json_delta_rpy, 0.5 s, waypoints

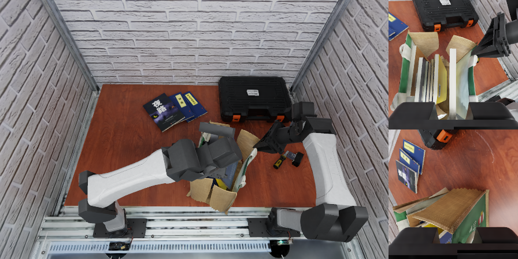R 244 -220 232, 34 45 -83, -47 -68 -56, 11. L 132 -68 304, 51 -43 -75, -38 -89 25, 9. Camera -118 25 928, 54 -1 -84, -1 -100 1

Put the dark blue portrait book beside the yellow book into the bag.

{"right": {"position": {"x": 0.1, "y": 0.2, "z": 0.0}, "rotation": {"roll": 0.0, "pitch": 0.0, "yaw": -0.1}, "grip": 0.00}, "left": {"position": {"x": 16.9, "y": -24.6, "z": -57.0}, "rotation": {"roll": 1.8, "pitch": 8.0, "yaw": -3.0}, "grip": 0.00}}
